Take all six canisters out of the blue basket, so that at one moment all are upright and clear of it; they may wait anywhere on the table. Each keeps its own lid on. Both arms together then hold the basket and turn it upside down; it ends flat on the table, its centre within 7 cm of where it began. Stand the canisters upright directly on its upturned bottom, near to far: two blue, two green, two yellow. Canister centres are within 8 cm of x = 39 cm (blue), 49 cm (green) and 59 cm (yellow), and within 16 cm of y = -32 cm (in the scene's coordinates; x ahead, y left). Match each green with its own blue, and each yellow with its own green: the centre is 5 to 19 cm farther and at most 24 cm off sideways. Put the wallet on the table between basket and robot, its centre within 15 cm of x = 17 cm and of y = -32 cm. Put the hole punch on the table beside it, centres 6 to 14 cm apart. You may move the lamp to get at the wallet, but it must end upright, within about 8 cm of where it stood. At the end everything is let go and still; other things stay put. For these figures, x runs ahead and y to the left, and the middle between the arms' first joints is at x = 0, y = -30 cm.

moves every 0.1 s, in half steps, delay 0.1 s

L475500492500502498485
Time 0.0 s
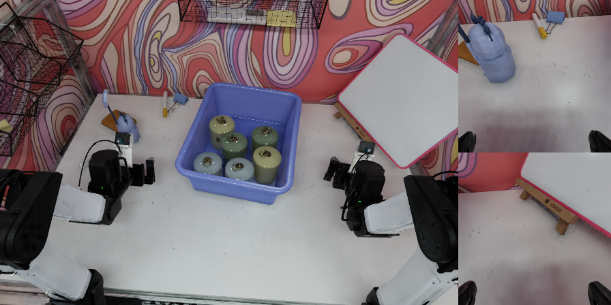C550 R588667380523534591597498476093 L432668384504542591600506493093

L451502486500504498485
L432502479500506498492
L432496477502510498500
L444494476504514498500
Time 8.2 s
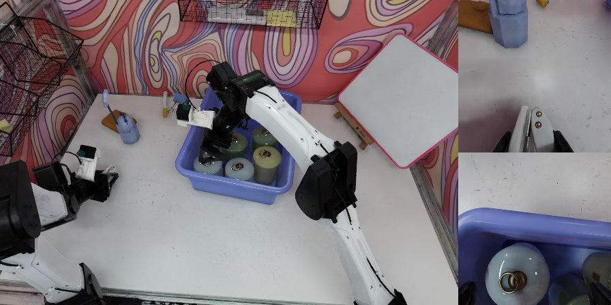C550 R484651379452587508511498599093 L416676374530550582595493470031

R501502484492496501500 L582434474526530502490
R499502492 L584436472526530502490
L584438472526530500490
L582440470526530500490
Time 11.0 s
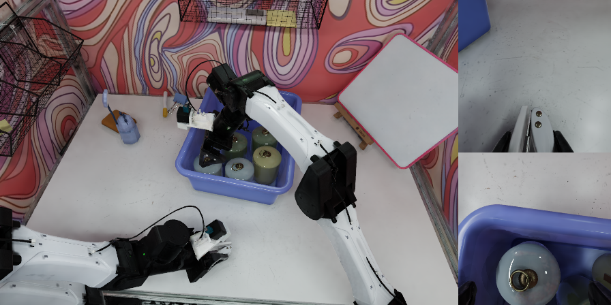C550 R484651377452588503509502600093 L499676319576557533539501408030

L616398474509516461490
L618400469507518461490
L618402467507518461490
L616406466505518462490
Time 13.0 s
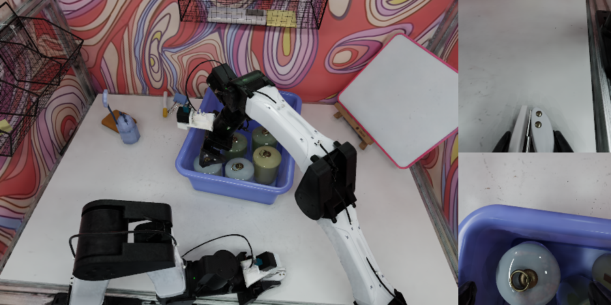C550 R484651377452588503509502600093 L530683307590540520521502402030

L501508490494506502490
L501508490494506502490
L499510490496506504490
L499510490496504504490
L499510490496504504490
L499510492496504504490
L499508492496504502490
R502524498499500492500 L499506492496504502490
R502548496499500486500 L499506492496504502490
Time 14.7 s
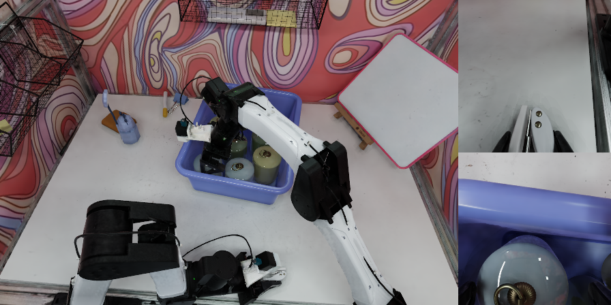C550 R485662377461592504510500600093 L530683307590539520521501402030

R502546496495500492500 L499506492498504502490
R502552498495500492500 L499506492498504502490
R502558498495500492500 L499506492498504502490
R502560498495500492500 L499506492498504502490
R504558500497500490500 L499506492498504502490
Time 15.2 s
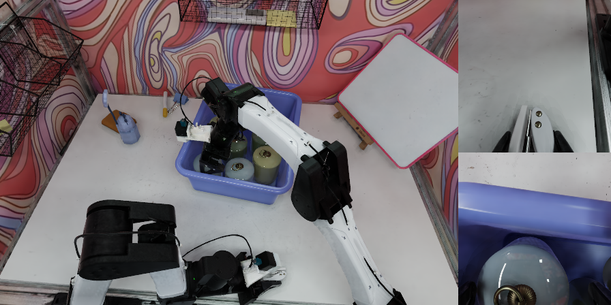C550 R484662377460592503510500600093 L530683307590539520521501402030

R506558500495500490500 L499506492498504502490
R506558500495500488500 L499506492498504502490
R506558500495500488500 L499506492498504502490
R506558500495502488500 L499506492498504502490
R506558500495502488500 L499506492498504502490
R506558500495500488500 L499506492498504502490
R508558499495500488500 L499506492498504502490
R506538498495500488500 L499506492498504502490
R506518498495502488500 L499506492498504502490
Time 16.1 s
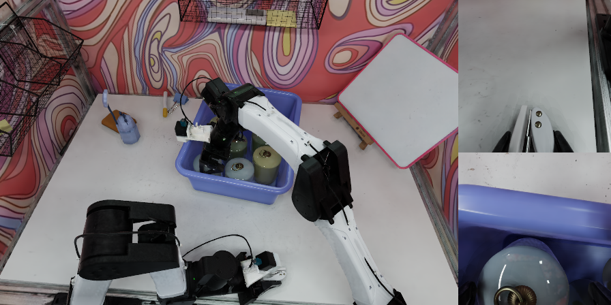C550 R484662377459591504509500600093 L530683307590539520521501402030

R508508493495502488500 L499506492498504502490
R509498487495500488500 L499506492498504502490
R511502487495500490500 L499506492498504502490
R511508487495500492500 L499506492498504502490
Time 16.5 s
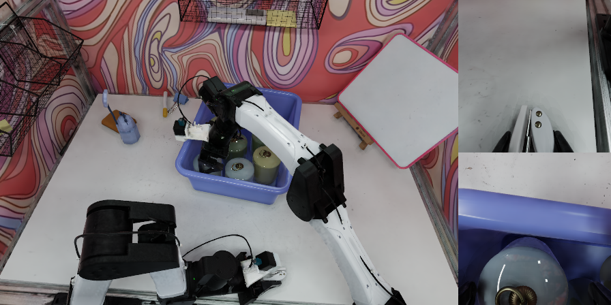C550 R484661378462592504510500600093 L530683307590539520521501402030

R509526485494500494500 L499506492498504502490
R507534487496500494500 L499506492498504502490
R505520492 L499506492498504502490
R498496498 L499506492498504502490
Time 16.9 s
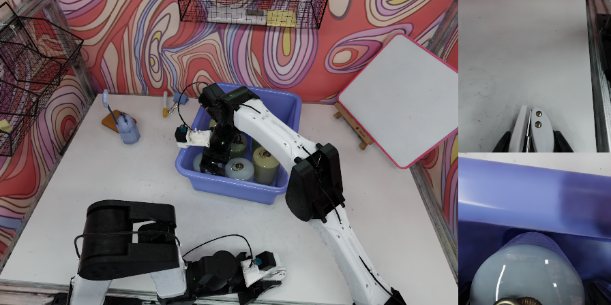C550 R485668376466594500510504599093 L530683307590539520521501402030

R496484500506500506500 L499506492498504502490
R500488498 L499506492498504502490
R502488496 L499506492498504502490
R504492496 L499506492498504502490
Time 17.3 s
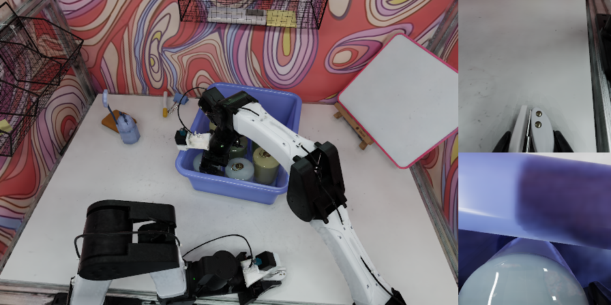C550 R485670377465594502509502600093 L530683307590539520521501402030

R504496496 L499506492498504502490
R506496494 L499506492498504502490
R507494491 L499506492498504502490
R507494491 L499506492498504502490
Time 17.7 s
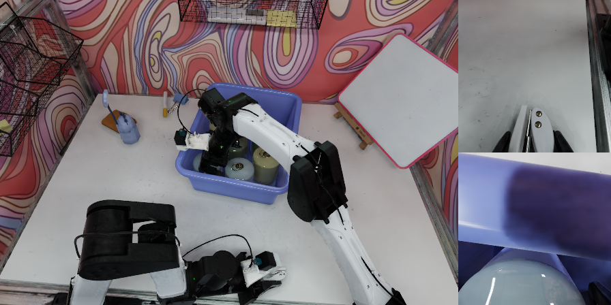C550 R484670377464593503509501600093 L530683307590539520521501402030

R507494489 L499506492498504502490
R507494489 L499506492498504502490
R507494489 L499506492498504502490
R507494491 L499506492498504502490
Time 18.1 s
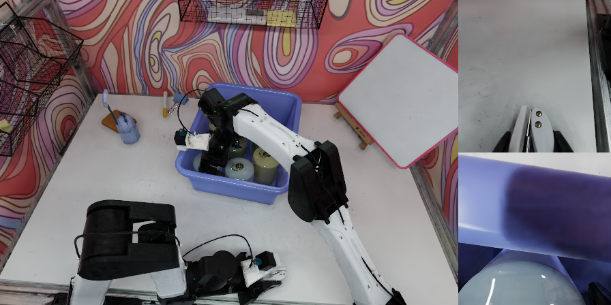C550 R484670377463593503509500600093 L530683307590539520521501402030

R505492492 L501506492498504502490
R505494492 L499506492498504504490
R505494492 L499506492498504502490
R505494492 L499506492498504502490
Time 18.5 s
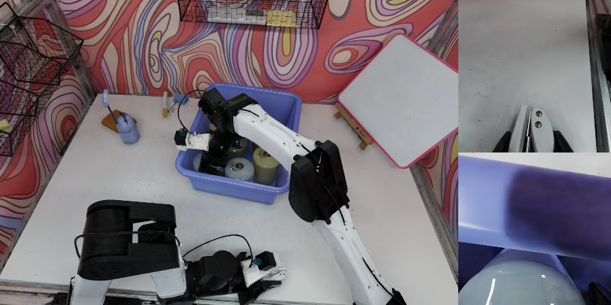C550 R484670378463593504509500600093 L530683307590539520521501402030

R506494494 L499506492498504502490
R504496494 L499506492498504502490
R502496496 L499506492498504502490
R500498496 L499506492498504502490
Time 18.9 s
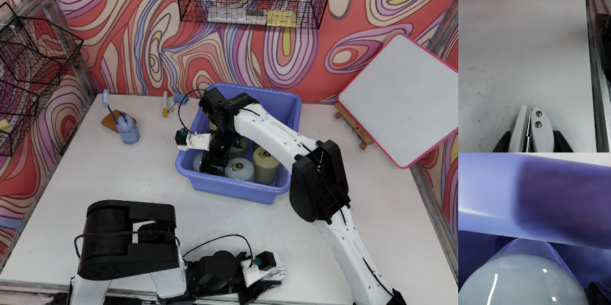C550 R485670377464593503510500600093 L530683307590539520521501402030

L499506492498504502490
L499506492498504502490
L499506492498504502490
R500498498500500500474 L499506492498504502540
R498498498500500500474 L499506492498504502540
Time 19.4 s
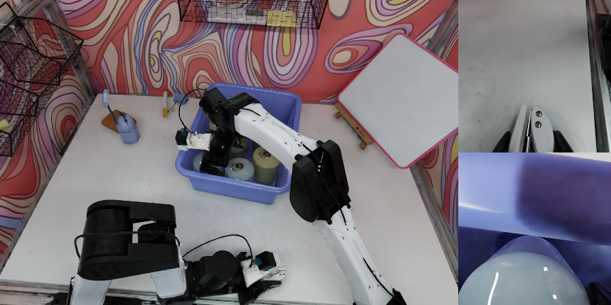C550 R485670377465593502510501600088 L530683307590539520521501402034

R496498504502500502486 L499506492498504502540
R495496508504500502489 L500506496498502504510
R495496508504500502489 L498506500498500504505
R495496508504500502489 L498506504
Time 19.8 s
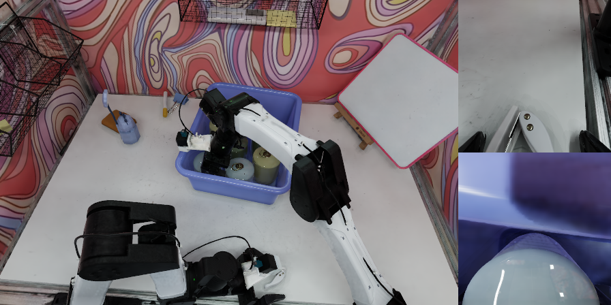C550 R486670376465594501510502599080 L530683305591539517518500402077

R495496508 L498506504
R495496508 L496506504
R495496508 L496506504
R497496508 L496506504
R494466506503500508490 L496506504
R494438506503500514490 L496506504
R492412507505500520490 L496506504
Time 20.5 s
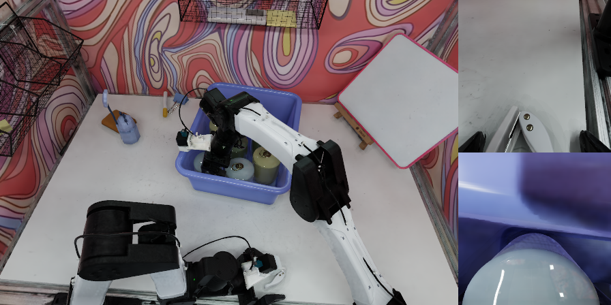C550 R486669376465594501510502599080 L530683305591539517518500402077

R490426501503498518490 L496506504
R494398500502500530490 L496460504
R494362500505500544490 L496414504
R498328500506504554490 L496370506
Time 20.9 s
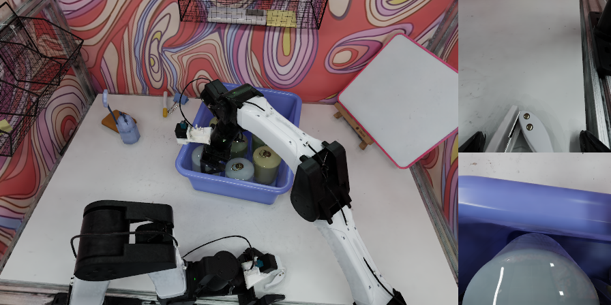C550 R485663376462592501510502600080 L530683305590540517518500402077

R496352500507502546490 L507378508501498490500
R494354496507504548490 L517360511503496484500
R501394490503512536490 L519370511503496486500
R511416487498518528490 L519352513503496482500
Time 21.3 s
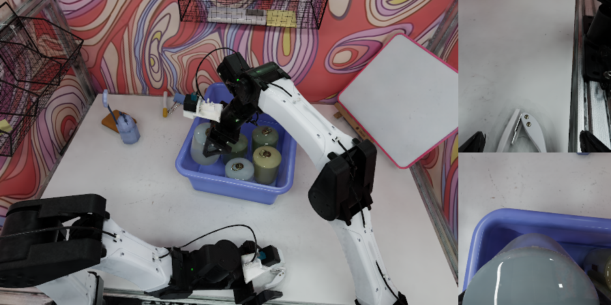C550 R487641376444583506513501599080 L527672304586550515517500401077

R521422490498526522490 L525332514504496476500
R512432501504520522490 L521362515504496476500
R516442503503524518490 L519368513504496478500
R522452502503526514490 L515364511504496478500
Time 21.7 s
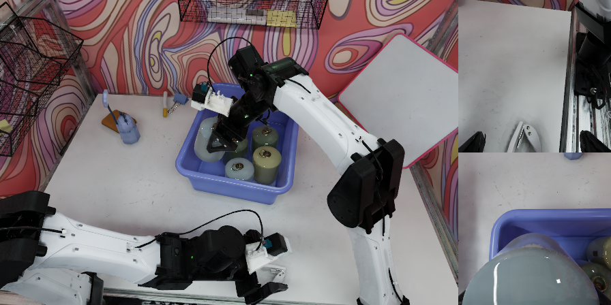C550 R491634373442581509522505597080 L528659304585550514517500401077

R532456500503532508490 L519338513506496473500
R525458508505526508490 L523346514506496468500
R513460515509518509490 L521372515506496468500
R525462512507524508490 L504384524506488471500
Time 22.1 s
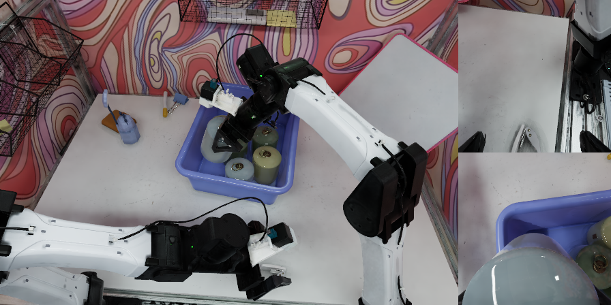C550 R496631370443581514534508594080 L528649304584552514517500401077

R546468503504536504490 L493368537508482471500
R542468503504530504490 L499358536510482465500
R529460510508524505490 L507358538509482461500
R535462512510528505490 L490384555510474465507
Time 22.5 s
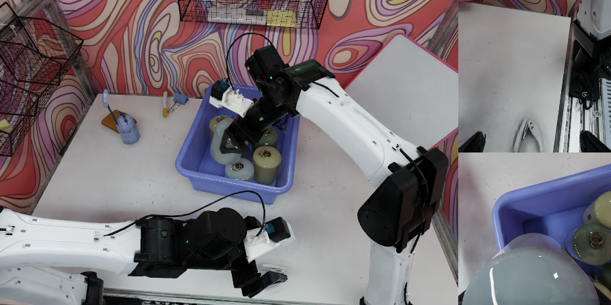C550 R502630368447583518545510589080 L525645305583554516519500402077

R556474500504536502490 L473402574510464467507
R578480492502542500490 L458404589514456467500
R586476492504544500490 L448412592514452465500
R586480494506544500490 L445428592514450469500
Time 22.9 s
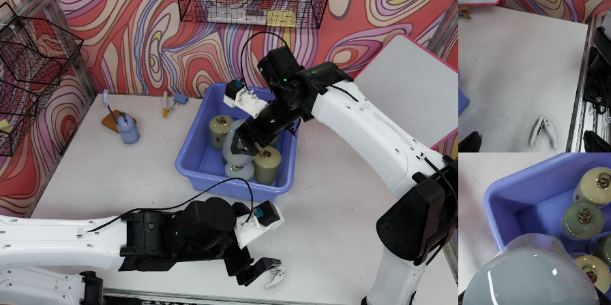C550 R511628365453585524558510581080 L520641312581553527531501405084

R582488494504542500490 L443434592514450471500
R582496494504542500490 L443434594516450471500
R582498494504540498490 L443430594516450469500
R584498492504540498490 L441430593518450469500
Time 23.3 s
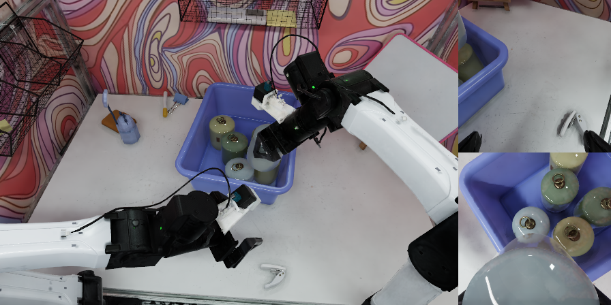C550 R525628361461587530573510567080 L510643323573553544550504413084

R582496494504540498490 L441430593518450469500
R585500490502540496490 L438430591518450469500
R585504488502540496490 L438430591520450468500
R587506486500540494490 L438430589522450470500
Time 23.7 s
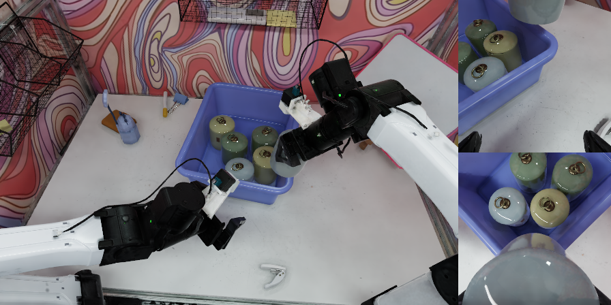C550 R538628357470589535585508553080 L500645334561552559567506426084

R587506486500540494490 L438430589522450470500
R587506486500540494490 L438426591524450468500
R587508484500540494490 L438424591526450468500
R589510482498540494490 L438426591526450470500
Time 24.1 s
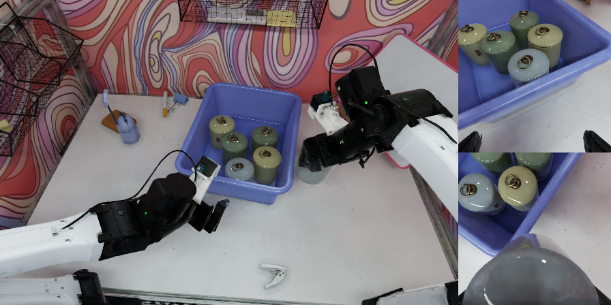C550 R552629353480591537593507535080 L489647344547552572580509441084

R589510482497540492490 L438428591528452470500
R589512482497538492490 L436432591528452472500
R589512482497538492490 L436432589528452472500
R587520480497536492490 L436430589530452474500
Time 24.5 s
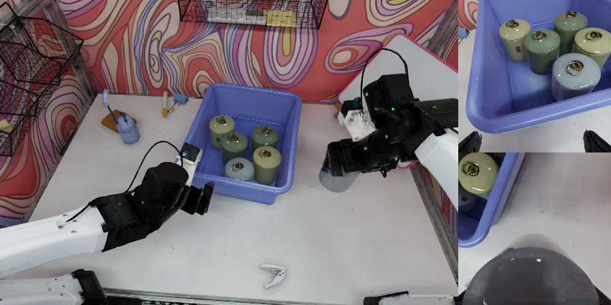C550 R565630348489592537598505517080 L479648355531550581591510459084

R585524482497536490490 L436428589532452474500
R571546485497530490490 L436426589534452475500
R559562490499526492490 L436422589534452475500
R540578501502518494490 L430424591534450477500
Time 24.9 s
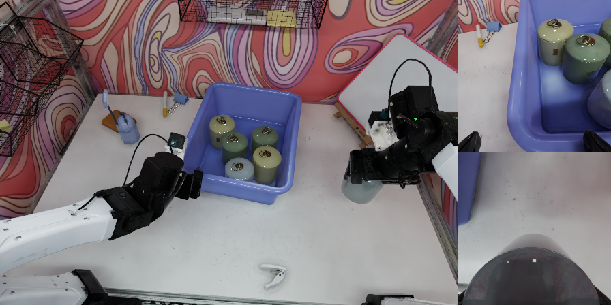C550 R577635343498594533600502500080 L469650365514549586597510478084

R527578514508512495490 L428424591533448480500
R516576527512506495490 L426426590533450482500
R512576531516504495490 L426428588533450484500
R512576533516504495490 L424428586535450485500
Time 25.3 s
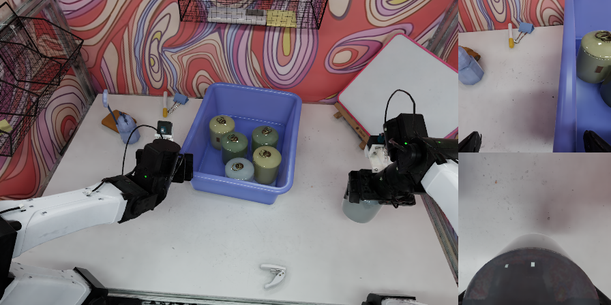C550 R580650340500596528600501496080 L460651376497547588600510498084

R512576533518504495490 L416430586535446487500
R512572533518504495490 L402432587533440492500
R512572533518504497490 L396438586532438494500
R512558533516504497490 L393444580530438496500
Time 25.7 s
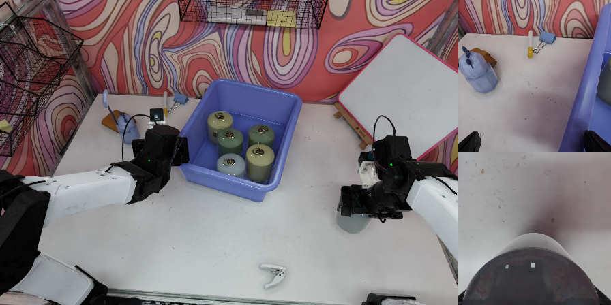C550 R579662339500596529600501496080 L454651385486544588599507513084

R512548533516504495490 L391450576528438498500
R510528533514504495490 L403452571526444496500
R510514529512504497490 L411454569526448498500
R510506523510504497490 L412466564524450498500
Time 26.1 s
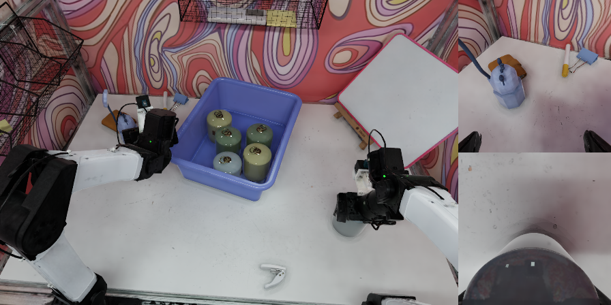C550 R580670341500595532600501495080 L440651399461540583591507540084

R509506519508504497490 L414476560522450500500
R509506515506504498490 L430492551524458498500
R509506513506504498490 L445490546532464496500
R507506510504502498490 L462496535536474495500
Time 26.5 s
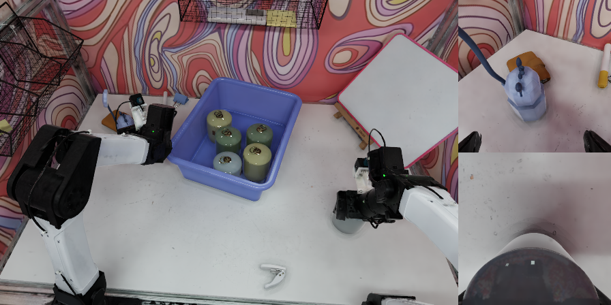C550 R580670342501594534600501495080 L430660405445543572582513555084

R506506506 L474498532540480493500
R504502504 L480494530542484493500
L485510521534486496500
L493524511526490498500
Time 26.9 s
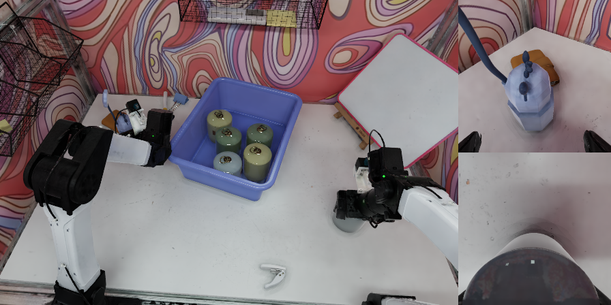C550 R581671343501594535600501494080 L426665408441539570579509561084

L494526502518492499500
L496540494508492501500
L495548490504492504500
L497542490504492504500
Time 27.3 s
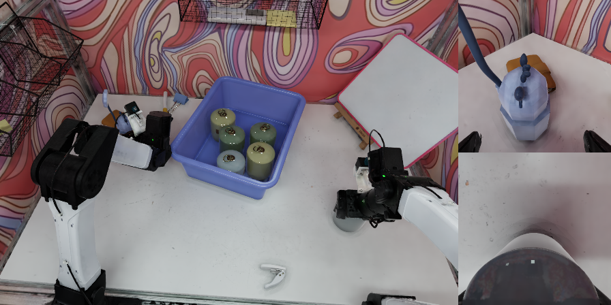C550 R581671344502593535600500494080 L425669410441536572578503562084

L500512496514492501500
L499470510526492498500
L501460516530492498500
L501468514528492498500
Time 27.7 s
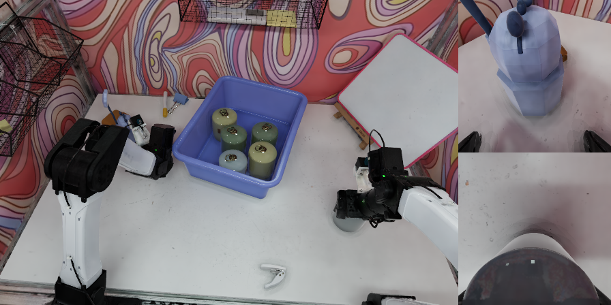C550 R581671344502593535600500494080 L425679408440540569578510562084

L501474512526492498500
L501472510524492498500
L501470510522492498500
L501462510524492498500
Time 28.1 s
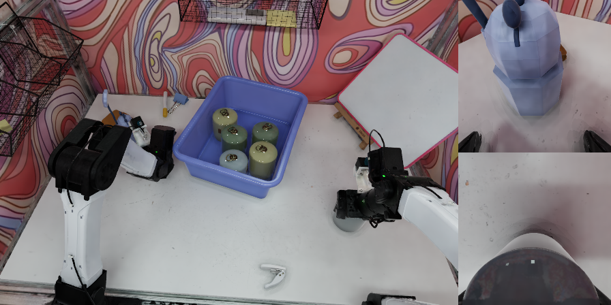C550 R581671344502593535600500494080 L425681408440539570578508562084

L497454512524492498500
L497454512524492498500
L497454512524492498500
L499454512524494498500
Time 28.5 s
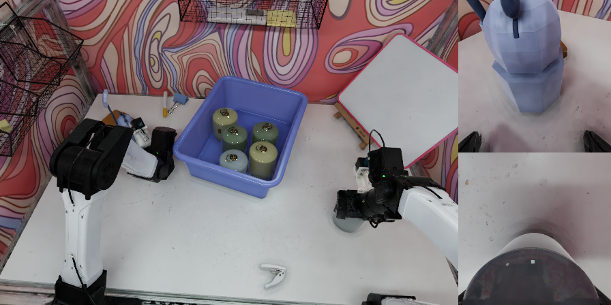C550 R581671343502594535600500494080 L425682408439539569577509563084

L501458514522494498500
L503462514520496497500
L505466516518500497500
L507472516514502495500
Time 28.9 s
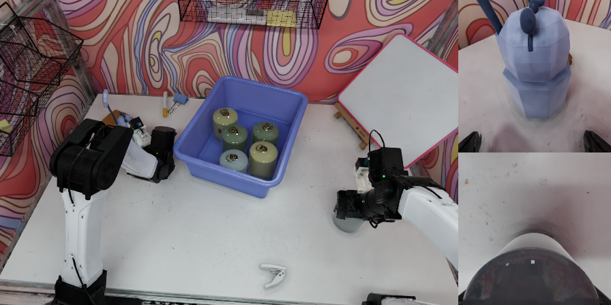C550 R581671343502594535600500494080 L424680408437535569575507565084

L507478512510502495500
L507484508506502498500
L507486508
L504488506
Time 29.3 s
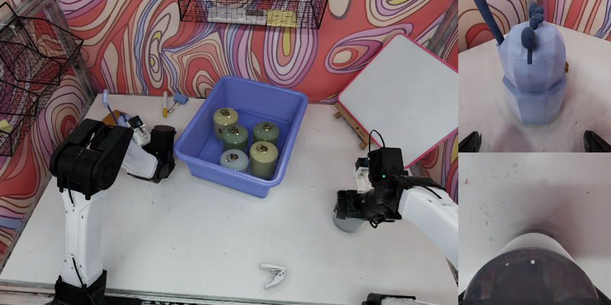C550 R581671343502594535600500494080 L424678409437533570575503566084

L504490506
L504490504
L504490504
L504490504
L504492504
hold
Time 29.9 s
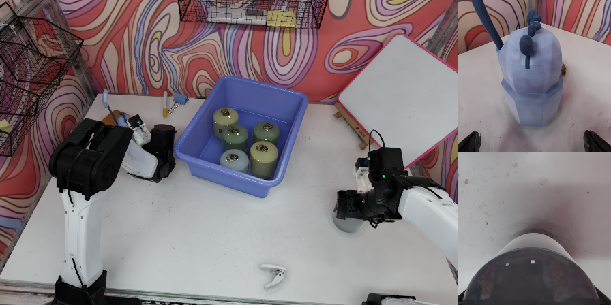C550 R581671343502594535600500494080 L425676409438532571576502565084

L496510498
L494518496
L494518496
L494516496
R500500500500500500515 L482528501488504497500
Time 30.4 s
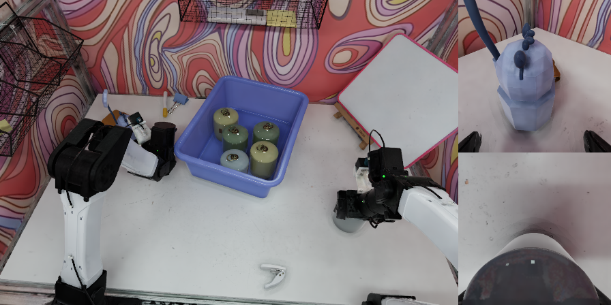C550 R581671343502594535600500494080 L426674410438531572576500565084

R500500500500500500515 L471536508479510493500
R500500500500500500511 L461540517477514492500
L450538524477512492500
R500472498 L458526529483510493500
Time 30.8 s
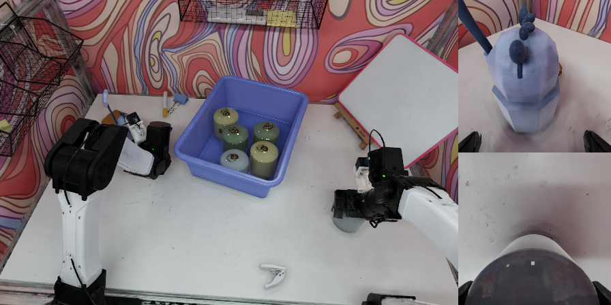C550 R581671344502593536600500494093 L423678412443538573579501562084

R500442498 L468522530488508497500
R500430496 L478524526490508499500
R499426490 L476530524488504501500
R498432478490500499500 L470534522488502503500
